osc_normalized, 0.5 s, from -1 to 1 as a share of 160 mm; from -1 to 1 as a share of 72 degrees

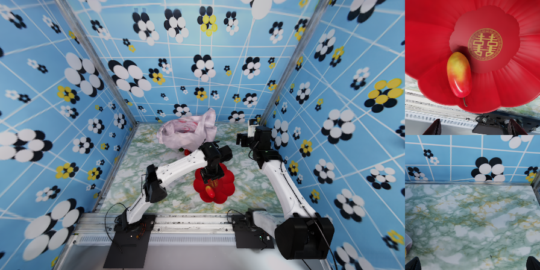R 396 -304 254, 86 1 -50, 1 -100 0, 92. L 180 -106 140, -15 -10 -98, 37 -93 4, 61. Camera -47 -53 799, 64 0 -77, 0 -100 0

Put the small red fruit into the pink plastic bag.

[0.000, 0.000, 0.000, 0.000, 0.000, 0.000, -1.00, -0.050, 0.001, -0.217, 0.073, 0.050, 0.072, -0.31]
